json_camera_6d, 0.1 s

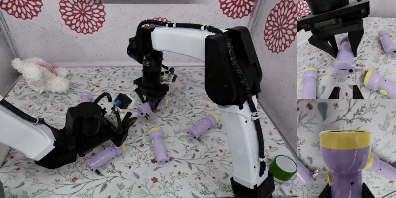R 5 21 688, -4 79 61, 70 46 -55, 36. L -55 59 629, 62 -26 74, 70 62 -36, 21. Camera 574, 1 -76 -65
{"right": {"position": [0.005, 0.021, 0.688], "rotation": [0.715, -0.404, 0.571, 0.699, 0.456, -0.551], "gripper": 0.036}, "left": {"position": [-0.055, 0.059, 0.629], "rotation": [0.362, -0.742, -0.565, 0.698, 0.617, -0.363], "gripper": 0.021}}

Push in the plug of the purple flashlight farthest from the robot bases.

{"right": {"position": [0.004, 0.020, 0.686], "rotation": [0.712, -0.403, 0.574, 0.700, 0.458, -0.548], "gripper": 0.000}, "left": {"position": [-0.054, 0.060, 0.632], "rotation": [0.354, -0.741, -0.570, 0.698, 0.615, -0.366], "gripper": 0.019}}
